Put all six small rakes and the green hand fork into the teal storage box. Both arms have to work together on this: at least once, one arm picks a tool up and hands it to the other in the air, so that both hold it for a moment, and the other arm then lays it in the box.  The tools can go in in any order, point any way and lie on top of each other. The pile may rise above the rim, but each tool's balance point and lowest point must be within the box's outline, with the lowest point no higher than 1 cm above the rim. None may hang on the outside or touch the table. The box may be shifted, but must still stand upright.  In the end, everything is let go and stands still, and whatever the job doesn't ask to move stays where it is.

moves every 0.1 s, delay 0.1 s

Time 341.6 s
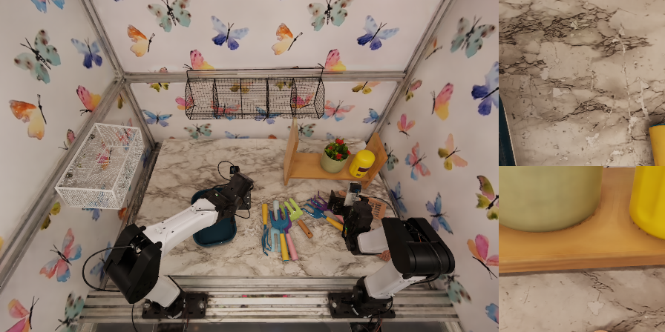C552 R597700375513528595599497488093 L501688363514582556599488493053

L549504472467497513500
L535505472471497513500
L523506472475498512500
L502507475481497510500
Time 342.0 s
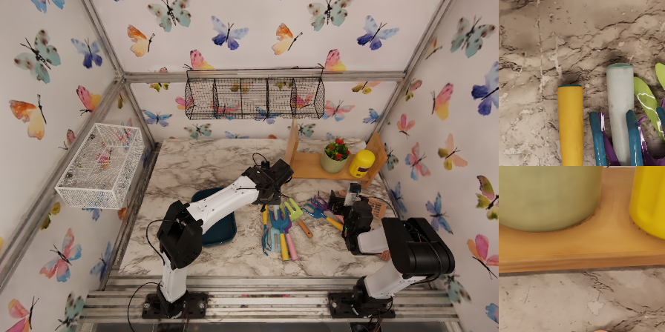C552 R597700375513528595599497488093 L521687360508594534600493494053

L491506480487497508500
L486505484491498507500
L490503489494498505500
L494502493496499503500
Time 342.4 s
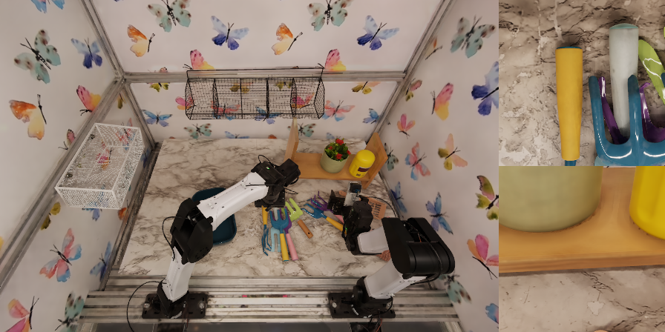C552 R597700375513528595599497488093 L520688356503596526600498496053

L496501495497499503500
L497501497
L498502498
L498503498
